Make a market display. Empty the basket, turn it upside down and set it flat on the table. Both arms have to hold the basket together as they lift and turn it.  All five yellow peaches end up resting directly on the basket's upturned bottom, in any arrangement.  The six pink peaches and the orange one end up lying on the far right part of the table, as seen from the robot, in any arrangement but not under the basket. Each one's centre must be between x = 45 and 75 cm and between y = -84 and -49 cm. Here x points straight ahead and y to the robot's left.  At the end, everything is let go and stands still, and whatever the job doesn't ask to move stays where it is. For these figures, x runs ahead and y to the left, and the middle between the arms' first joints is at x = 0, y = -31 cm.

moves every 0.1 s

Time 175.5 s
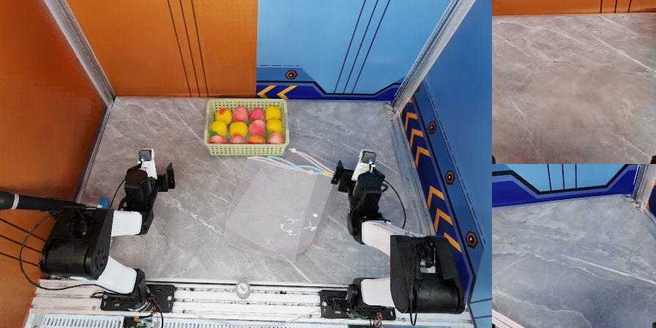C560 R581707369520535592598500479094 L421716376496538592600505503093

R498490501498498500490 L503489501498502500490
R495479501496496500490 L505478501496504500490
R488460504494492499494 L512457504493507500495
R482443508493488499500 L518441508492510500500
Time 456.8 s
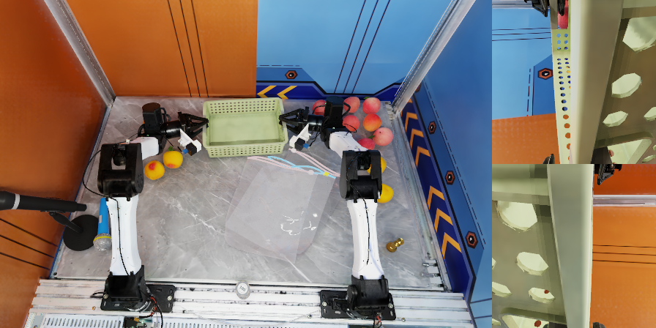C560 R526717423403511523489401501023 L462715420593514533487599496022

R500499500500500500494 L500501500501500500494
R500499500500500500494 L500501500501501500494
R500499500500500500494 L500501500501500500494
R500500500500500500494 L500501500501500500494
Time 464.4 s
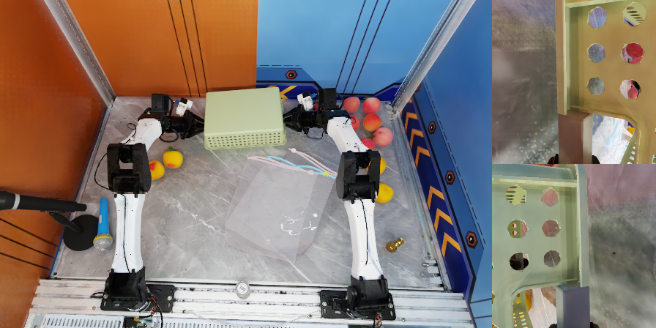C560 R527722426417546533548587500017 L462728424586544526545411502018

R496536498497499501500 L496515507500496504500
R496534497497499501500 L496513507500496504500
R496533497497498501500 L496513506500496503500
R496533497497498501500 L496513506500497503500
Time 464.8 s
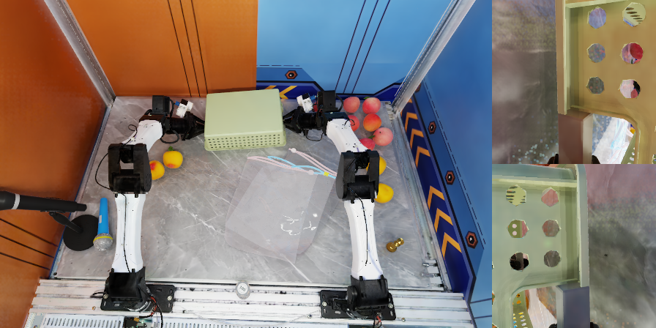C560 R527725427417546533548588500017 L462730424586544527545411502018

R496531497497498501500 L496511506500497503500
R496528497497498501500 L496508506500497503500
R496524498 L496504507501497503500
R496522498 L497502507501497503500
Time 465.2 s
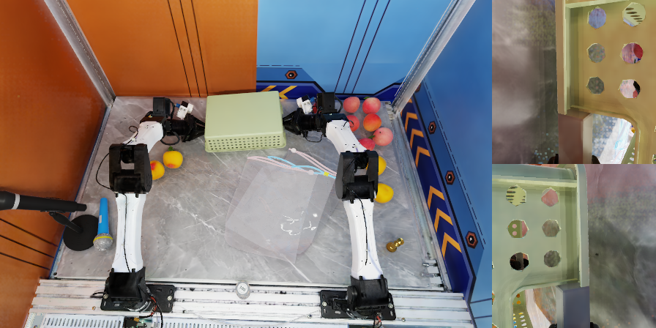C560 R527727426417546532548588499017 L462732424586544526545411503018

R496522498 L497502507501497503500
R496522498 L497502507501497503500
R496520497 L497502506501497503500
R497515496 L498499505501498502500
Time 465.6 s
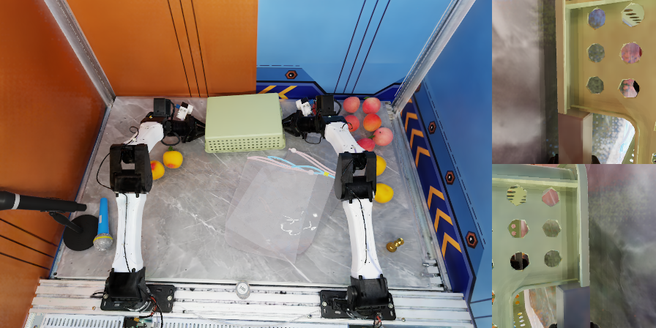C560 R527730427417545532547588498017 L462734424584546527547412504018

R497509496 L498495505
R497507496 L498495504
R497507496 L499495504
R498505496 L500496503
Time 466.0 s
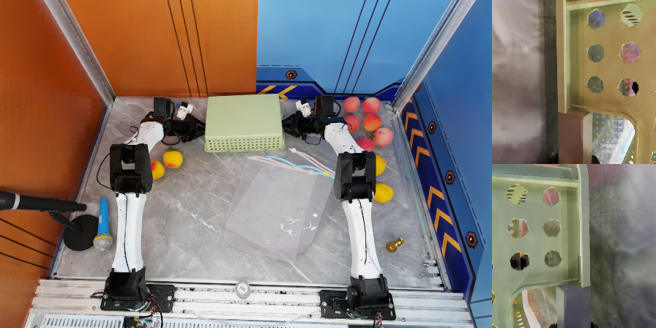C560 R527731427416545532547588498017 L461734425584547528548412504018

R498504496 L500496502
R498503497 L500496501
R498502497 L501496500
R498501498 L501496500
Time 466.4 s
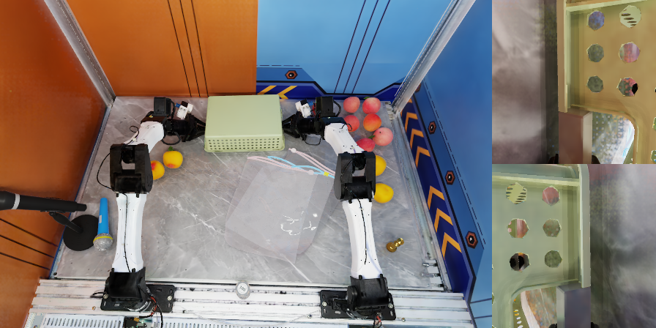C560 R527732426417546531547588497017 L461734425583548529549413504018

R498501498 L501496500
R498500499 L501496500
R498500499 L501496500
R498500499 L501497500
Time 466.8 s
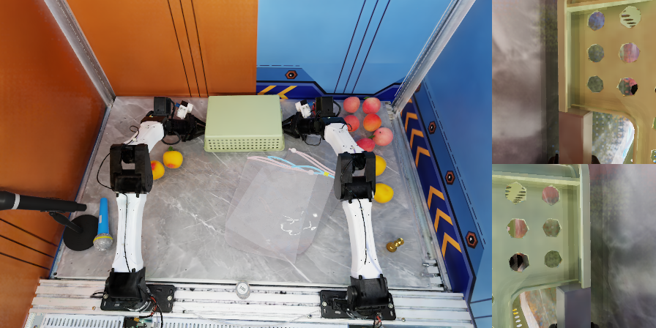C560 R527732426417546531547588497017 L461733425583548529549413503018

L501497499
L502498499
R498500499 L502499498
L502499498
L501499498
R498500500500500500514 L501499498500501499514
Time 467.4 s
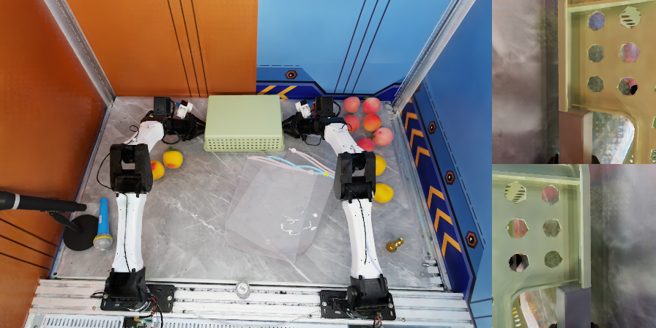C560 R526732426417546530548588498019 L461733426583548529549413503020

R498500500 L501499498
R504499502 L497500499500500499496
R511501504498504499494 L493503499500500500494
R519501507497506499495 L488503500500499501500
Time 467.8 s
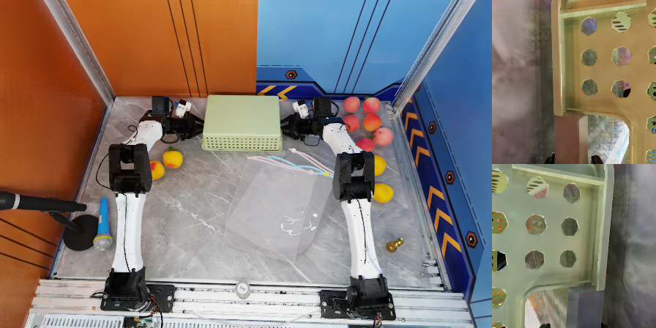C560 R525732425415545529547588501026 L460732426583546530547412504023

R524500509497507500494 L485502500500498501500
R531497512498509500500 L479502501500497501500
R538496514498510500500 L474502502500496501500
R542493516499511500500 L471499502500495501500
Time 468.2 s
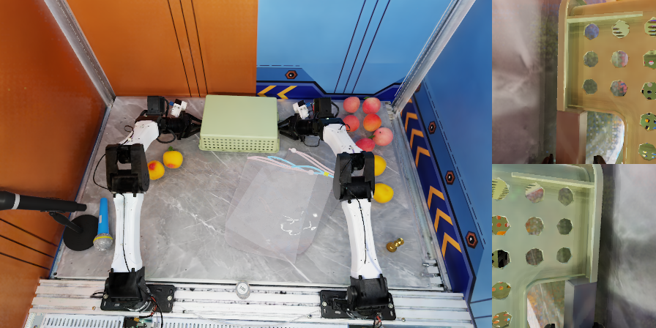C560 R525732425415544528547589501022 L455732428583546532547412505024

R548491518498512499500 L472497502500495502500
R548480517498512499500 L478487501500497502500
R543469516499510498500 L483477500
R536458515502509493500 L488460499503502502500
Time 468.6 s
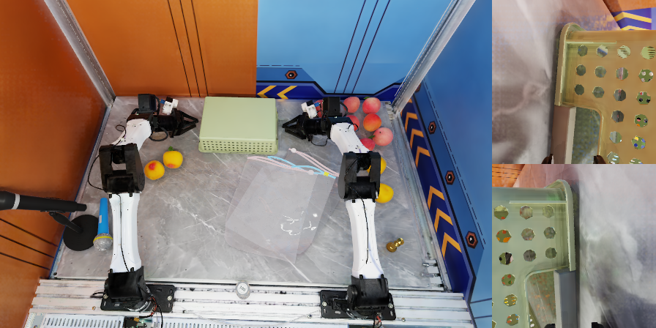C560 R533731426416546531547588496022 L449728430582545536546411507024

R530447515506509489500 L491450496505504502500
R526447513509509484500 L494444493508507502500
R525446511510509482500 L495439491510508502500
R525438512514509479500 L496442491511507505500
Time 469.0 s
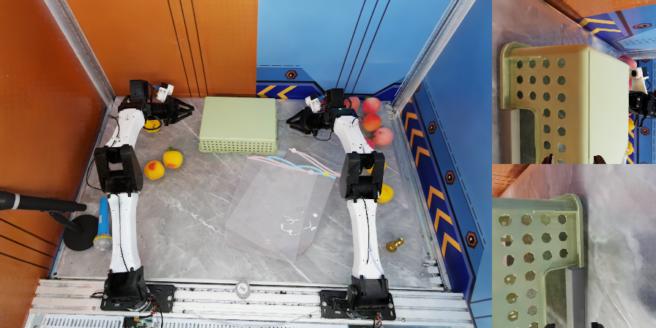C560 R536725426424555534558581497022 L448711432584541536545411496024

R523434511516508477500 L497450490511505507500
R525436507516509475500 L494463483508503513500
R529439504516509474500 L491468478507501518500
R534448501515510476500 L485478469508500521500
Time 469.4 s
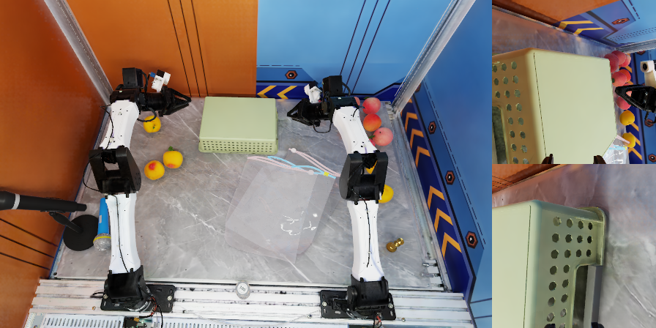C560 R536713425438567541575566506022 L447699429582543537551415486024

R538456498514510478500 L480489460508499522500
R538463498513510481500 L477501457508499521500
R538464501514510482500 L473507461511499521500
R537461502515509483500 L471511464513500521500
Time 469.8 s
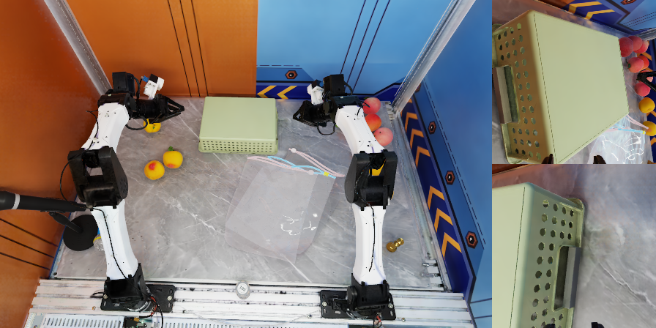C560 R541711420452576544586550508022 L442696415575553539563424482024

R537458500516509483500 L471513463513500522500
R532459505515509488500 L478508475512500518500
R533459505516509488500 L478507474512501518500
R533460504516509487500 L478508471512501519500
